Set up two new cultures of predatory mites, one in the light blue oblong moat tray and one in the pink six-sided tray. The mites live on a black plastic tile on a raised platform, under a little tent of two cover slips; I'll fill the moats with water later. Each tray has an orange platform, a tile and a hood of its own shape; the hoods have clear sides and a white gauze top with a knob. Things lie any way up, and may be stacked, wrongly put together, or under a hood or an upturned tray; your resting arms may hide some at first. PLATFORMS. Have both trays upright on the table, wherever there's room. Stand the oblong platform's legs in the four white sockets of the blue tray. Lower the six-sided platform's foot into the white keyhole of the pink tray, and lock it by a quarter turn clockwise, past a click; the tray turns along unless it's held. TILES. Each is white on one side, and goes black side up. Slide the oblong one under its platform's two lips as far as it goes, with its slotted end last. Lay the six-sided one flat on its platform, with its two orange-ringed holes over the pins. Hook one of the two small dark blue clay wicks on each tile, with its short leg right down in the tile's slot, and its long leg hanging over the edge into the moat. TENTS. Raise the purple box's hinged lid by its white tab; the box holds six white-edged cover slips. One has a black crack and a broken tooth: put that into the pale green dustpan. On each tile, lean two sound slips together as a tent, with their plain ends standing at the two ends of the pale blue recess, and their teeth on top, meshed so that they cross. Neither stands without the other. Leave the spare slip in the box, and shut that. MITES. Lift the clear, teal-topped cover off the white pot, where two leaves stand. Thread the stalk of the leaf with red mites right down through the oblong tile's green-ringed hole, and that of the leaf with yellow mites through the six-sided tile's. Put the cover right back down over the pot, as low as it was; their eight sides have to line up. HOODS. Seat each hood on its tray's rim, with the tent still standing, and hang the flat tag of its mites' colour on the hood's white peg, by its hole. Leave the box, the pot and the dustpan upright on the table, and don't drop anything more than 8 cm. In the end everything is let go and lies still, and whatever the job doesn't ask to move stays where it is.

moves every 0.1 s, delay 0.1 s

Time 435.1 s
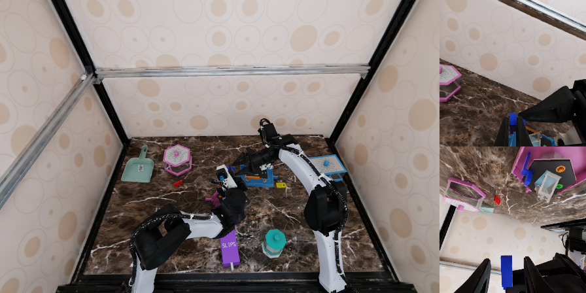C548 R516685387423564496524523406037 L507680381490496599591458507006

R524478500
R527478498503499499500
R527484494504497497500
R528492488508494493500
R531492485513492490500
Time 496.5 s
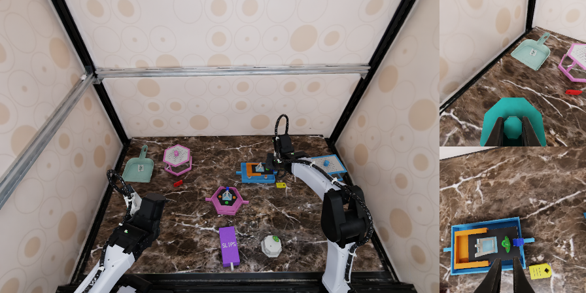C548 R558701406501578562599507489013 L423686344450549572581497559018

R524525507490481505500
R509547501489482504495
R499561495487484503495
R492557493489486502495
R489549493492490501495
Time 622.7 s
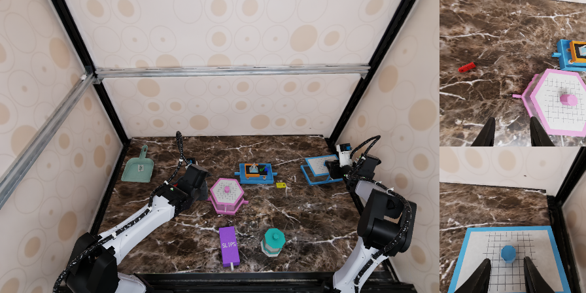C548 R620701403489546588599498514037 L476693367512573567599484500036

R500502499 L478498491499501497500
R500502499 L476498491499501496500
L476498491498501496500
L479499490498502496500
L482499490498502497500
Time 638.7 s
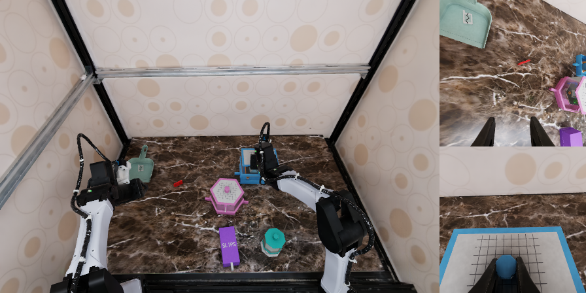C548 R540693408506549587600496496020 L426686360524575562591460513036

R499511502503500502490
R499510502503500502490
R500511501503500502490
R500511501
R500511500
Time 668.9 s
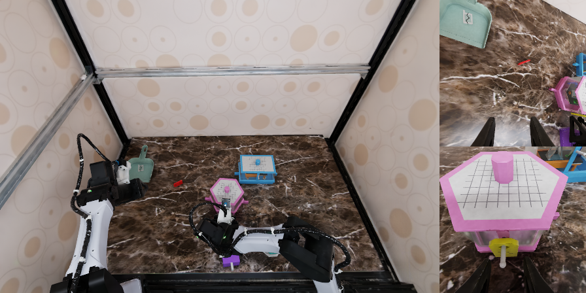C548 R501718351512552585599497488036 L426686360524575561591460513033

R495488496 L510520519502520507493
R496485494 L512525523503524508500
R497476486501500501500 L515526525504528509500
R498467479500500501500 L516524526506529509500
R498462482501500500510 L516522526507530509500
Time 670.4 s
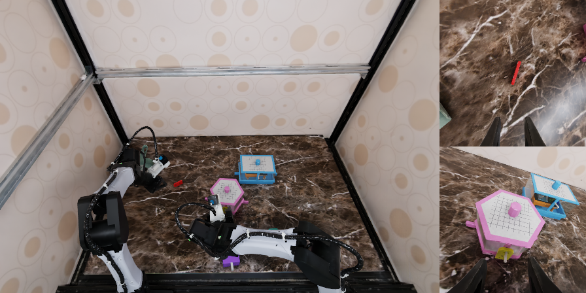C548 R499701347515540590593464500046 L437714387545582536572491431024

R498456509514491476500 L517523515502527507500
R498456509514492476500 L513517507501520504500
R499459509514492476500 L509510499499512502500
R498462509514492476500 L506505495498507500500
R499463510514492477500 L505502496498504500500
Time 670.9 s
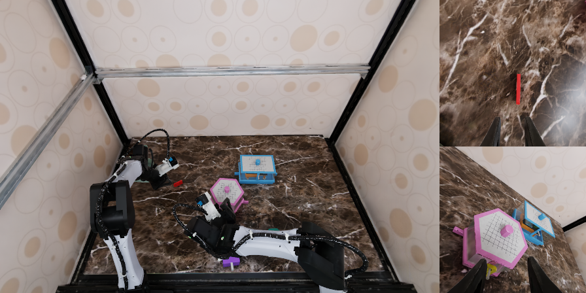C548 R498695350512526596576435508046 L441720393547584528553499415024

R497462510514492478500 L505503497498503499500
R496460510514493480500 L505503497497502499500
R496460511514493480500 L505503497497502499500
R497461511514493481500 L504503497
R497463511513492481500 L503502497
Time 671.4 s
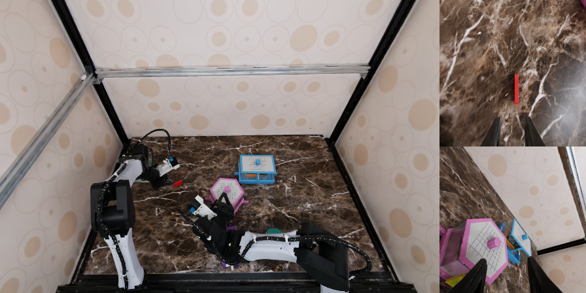C548 R498692352505512599548413508046 L442720393547584526551498414024

R496465510513491481500 L502501498
R493470510513490481500
R492475509513489480500
R491483508511490483500
R491491506510491484500
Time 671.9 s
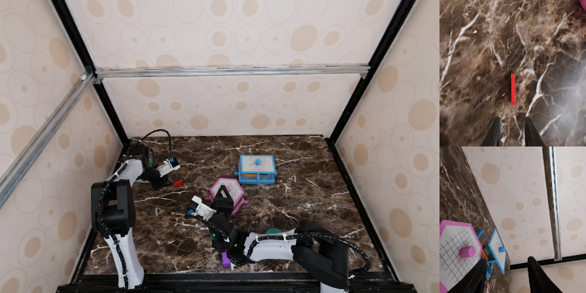C548 R499686356497500600522402501046 L442720392548584525551497414024

R490497505508491486500
R492497503507493491500
R493494502505495496500
R494492501504496500500
R495492501503497502500
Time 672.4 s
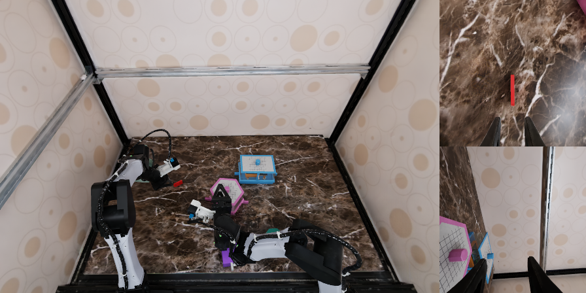C548 R499687358490496599505400496046 L443720392548584525550496414024

R496493501502497503500
R496494501502497503500
R497496501501498502500
R498497501
R499498501
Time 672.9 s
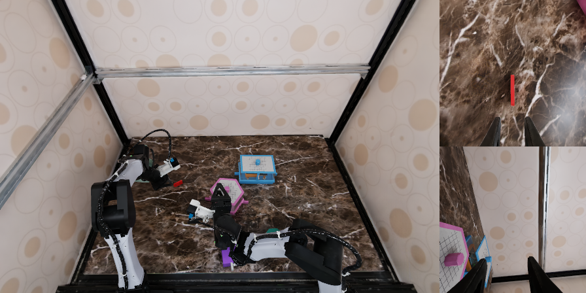C548 R498686358487494599506400495046 L443720392548584525550496414024

hold
hold
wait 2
R515499501496501503500
R530500501492502506500
R535500501490502507500
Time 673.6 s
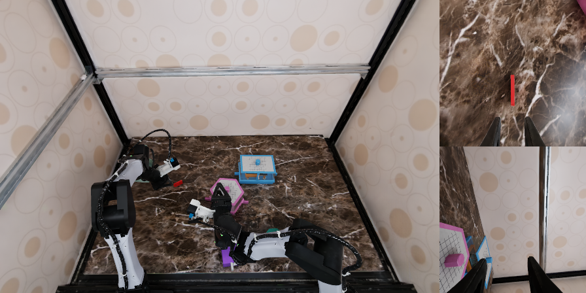C548 R499687358487496599506400496046 L443720392548584525550497414024

R541496500488502509500
R541498499487501510500
R546505498484501509500
R532509498488501506500
R532511497487501505500
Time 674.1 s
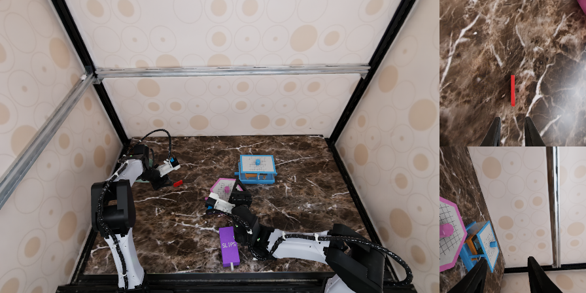C548 R515683359491506599519402508046 L443720392548584525550497414024

R535514496485500505500
R544513496483501506500
R535507497488501506500
R533509495487501506500
R535515494485500505500
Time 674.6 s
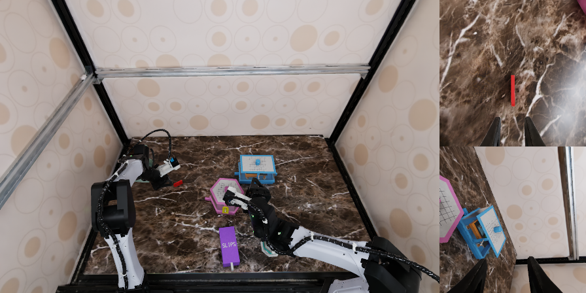C548 R528682359492518598528406520046 L443720392548584525550497414024

R543514494483500506500
R534509495487501505500
R532511493486500505500
R532515492484499505500
R541513493483500506500
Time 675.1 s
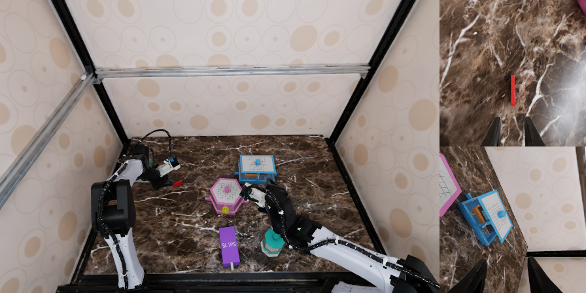C548 R543684358491534594536414535046 L443720392548584525550497414024

R532508493487500506500
R528508492487499506500
R528509492485498507500
R537506494484499508500
R527499494489499507500
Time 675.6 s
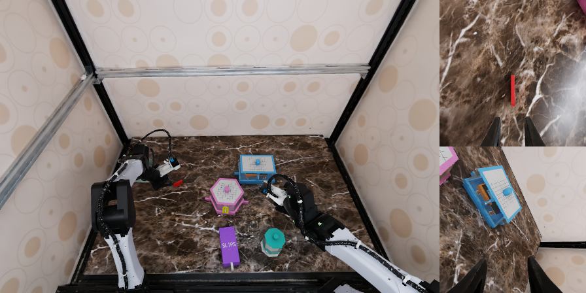C548 R557686358492546588544422545046 L443720392548584525550497414024

R522498492489497508500
R523501491487496508500
R535501493485497509500
R523499492489496506500
R518501491488494507500
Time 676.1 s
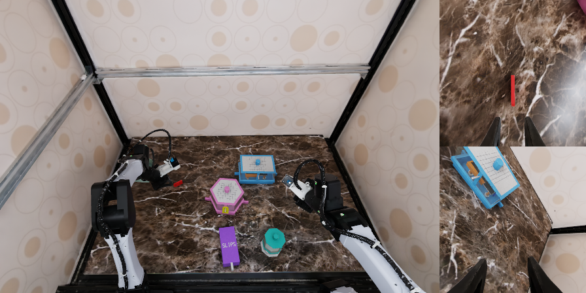C548 R574684358492557582555434551046 L443720392548584525550497414024

R517506490486493507500
R527505492485496507500
R521504492488496506500
R512504490489494506500
R508505489490494506500
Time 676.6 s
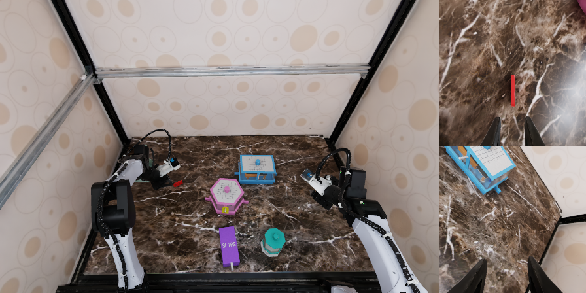C548 R586684357487565575561446558046 L443720392548584525550497414024

R507504491491494505500
R507503491492495504500
R503502491493495504500
R501502492493496504500
R501502492494496504500
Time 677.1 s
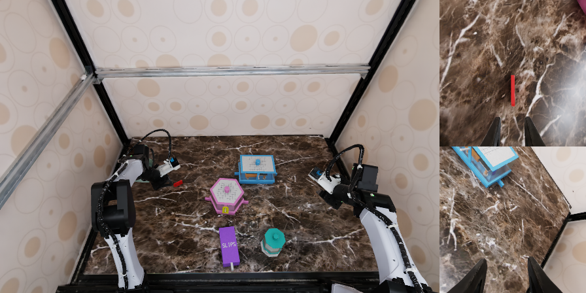C548 R592684357483570569563454562046 L443720392548584525550497414024

R501502492494497503500
R502502492494497503500
R500501492495497503500
R498501493496497503500
R495502492496497503500
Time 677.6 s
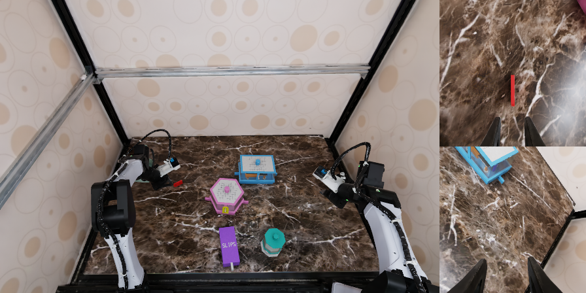C548 R595684356481572567564457564046 L443720392548584525550497414024

R493502493497497502500
R494501493497497502500
R494501494497498502500
R495500495498498502500
R497500496
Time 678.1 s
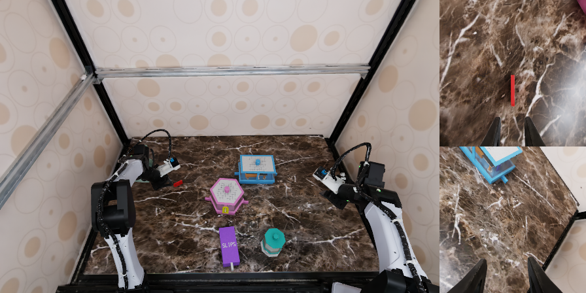C548 R594684355479573565563459566046 L443720392548584525550497414024

R498500497
R499500499
hold
hold
hold
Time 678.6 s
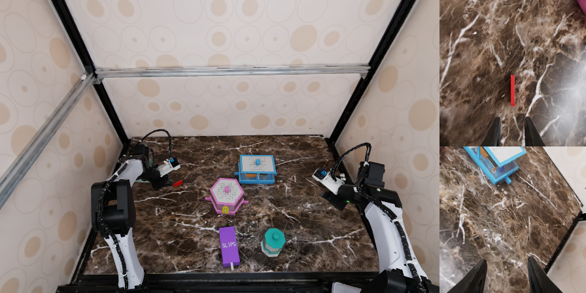C548 R593684354477573564563461567046 L443720392548584525550497414024

L502506502
L503511503
L503511503
L503511503
L502509504
L502508505
L501507504501499500500
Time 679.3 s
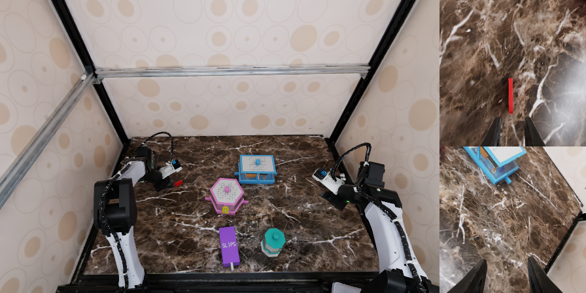C548 R593684354477573564563461567046 L444725392548584524550496413024

L501507504
L501507504
L502508504
L502508504
L501505503
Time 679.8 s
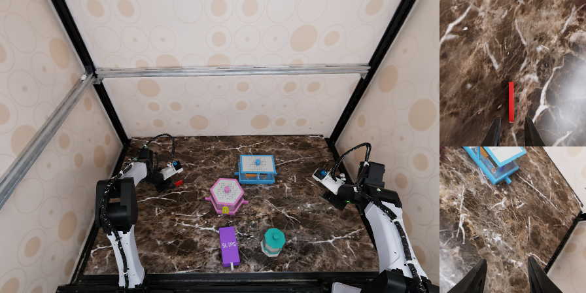C548 R593684354477573564563461567046 L445727393549584524550496414024

L500502503
L499500502
hold
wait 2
L499500501501499501494
L499500501501499501494
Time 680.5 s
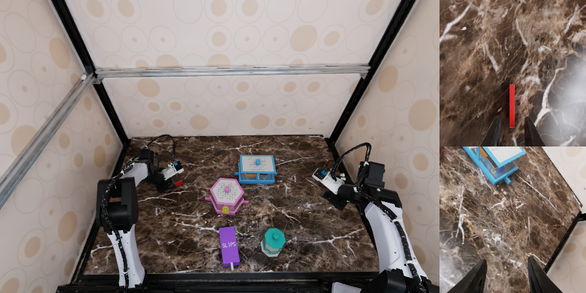C548 R593684355477573564563461567046 L445728393549584525551496414022

L499500501500499501489
L499498502501500501490
L499498502501500501492
L499497502501500501495
L499497502
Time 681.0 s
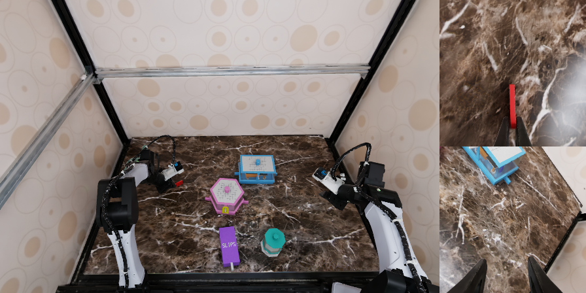C548 R593684355477573564563461567046 L446729393548584525551496414005

L499498501
L499498501
L499498501
L499498501501500500504
L499498501
L499498501
L499498501
L499498501
L499498501
L499498501
L499498501
L499498501
L500498501
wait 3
R485500499504499497520 L500495502
R470499499508498495520 L500491504501500500500
R465501499509499494512 L500490504
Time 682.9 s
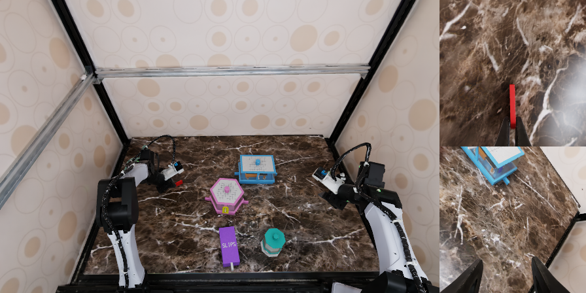C548 R590683354478571567560456567065 L445728394548584526551497414004

R463502500510501494500 L500489502
R467503504512504494500 L500489498
R464504504513504493500 L500488497
R478502505510506495500 L501489496
R480499508512507495500 L502483495
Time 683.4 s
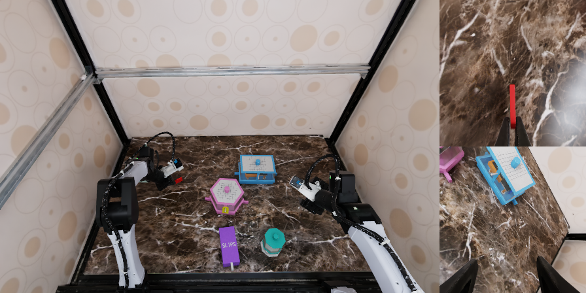C548 R573684353478565573551443565066 L445726395548584526551497414004

R477498508513507495500 L503477493
R466500505515505494500 L504472492499500500500
R477498505512506496500 L503478494
R480496507513508496500 L510481491499501501500
R478495508515508496500 L517484487498502501500
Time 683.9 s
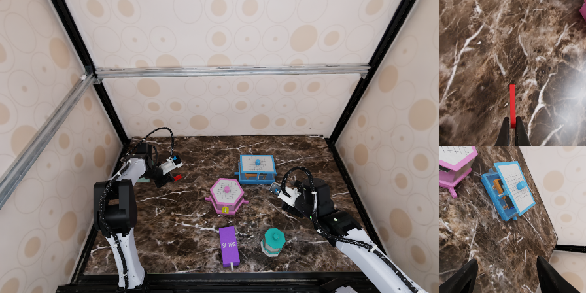C548 R560685353481556581544431558066 L445718395548583527551499414004

R466497506516506494500 L523482484497503501500
R476501506512506496500 L518486486497502500500
R479499508513507496500 L519485483497502500500
R476496507515507496500 L522482481497502501500
R465497505517505495500 L529477478497503501500
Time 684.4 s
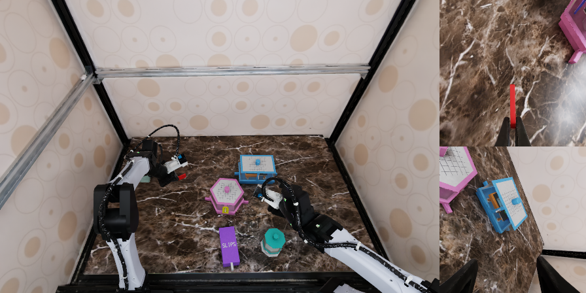C548 R548685354485545588537420547066 L452712391548584525547499412004

R474499503513505496500 L524482482497502501500
R478497505514506496500 L523483481497502501500
R475494504516506495500 L522483481496501502500
R465495503517504494500 L526478479497502502500
R474496501513503495500 L521481484
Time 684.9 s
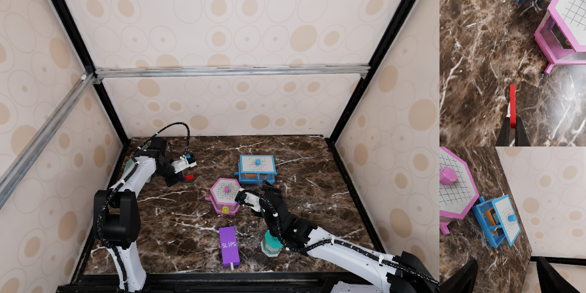C548 R534687355487533593530411536066 L462705385548585522542500409004

R476492503515504496500 L522478484499502501500
R472487503517504497500 L522478484498501501500
R461489502518503495500 L526475481498502502500
R471489501514503497500 L521480485
R472484502515503498500 L520479484498501501500
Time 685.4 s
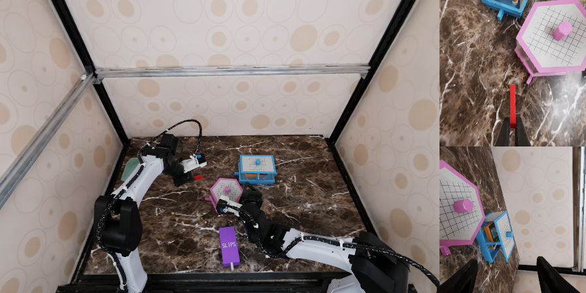C548 R520690356487522597518405524066 L473696380547586520537501407004

R472482501516504499500 L520479483498501502500
R464487500516502497500 L522478483498501502500
R471491498513502497500 L521480484
R478490498512503498500 L516483486498501501500
R483488499511503500500 L511487488
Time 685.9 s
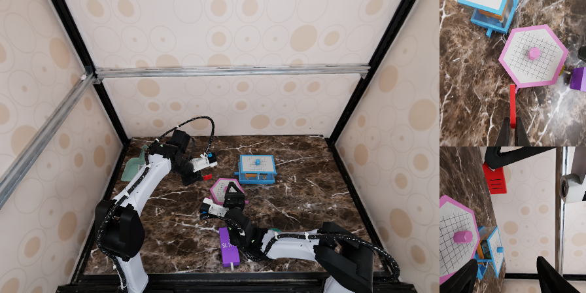C548 R507688358486507599510401508066 L482687375547586518532502405004

R483490498510502500500 L510488489498500502500
R485494497508502500500 L510491490
R488496497506502500500 L508492491
R489497497505502500500 L506494493
R491498497505502500500 L505494494498499501500
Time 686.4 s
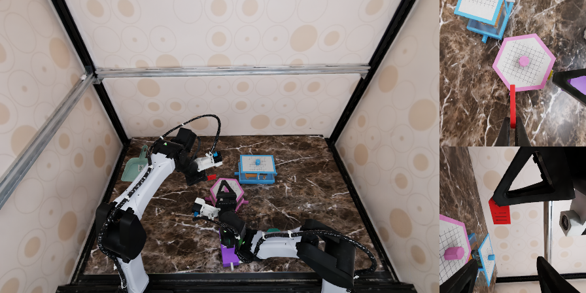C548 R501686359486499599508400500066 L486684372546587517531502405004

R491500497504501500500 L505493494
R490502496504501499500 L506493494499500501500
R492502496503501500500 L505496495
R494502496 L503499496
R497502496 L502500497
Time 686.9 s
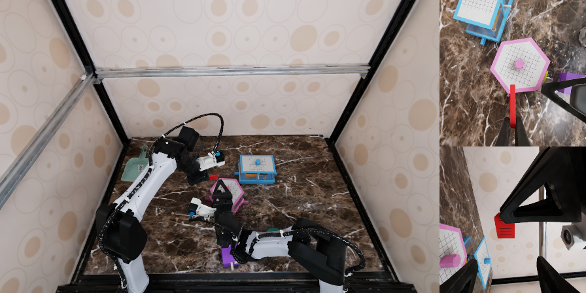C548 R498685359486495599506400495066 L488681371546587516530502405004

R498502497 L501501498
R498503497 L501501498
R498504497 L501501498
R499505497
R499503498
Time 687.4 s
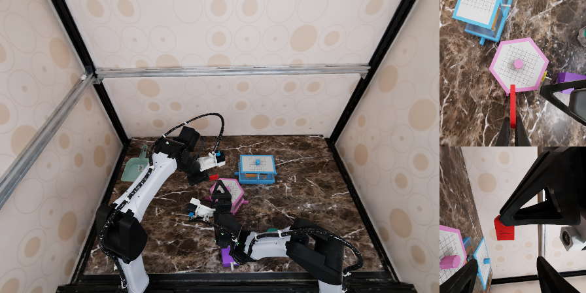C548 R498685359487494599507400494066 L488681370546588516531501405004

hold
hold
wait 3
R500501505
R500500509
R500500513
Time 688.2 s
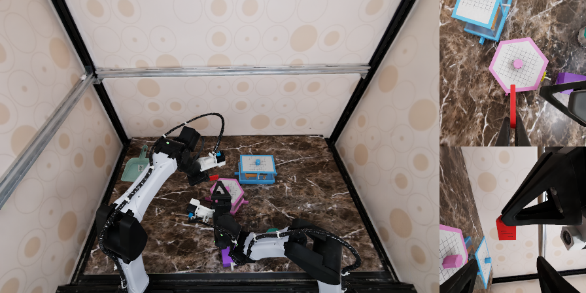C548 R497685358488493599508400494066 L488681370545588516531501405004

R499500514
R499501515
R499502515
R498503514
R498504515
